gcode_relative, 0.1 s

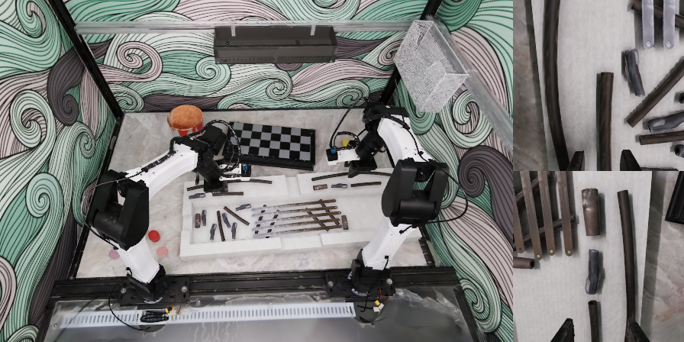R 326 -310 144, -1 20 -98, 100 5 0, 36. L 297 100 106, 7 -29 -95, -100 -1 -7, 25. Camera -180 21 918, 55 -3 -83, -4 -100 1

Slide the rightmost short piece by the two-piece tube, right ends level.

T1 G91 G1 X0.0 Y0.0 Z0.0 A0.0 B0.0 C0.0 S36.1
T2 G91 G1 X0.1 Y-0.5 Z-2.8 A0.0 B0.0 C0.0 S24.2
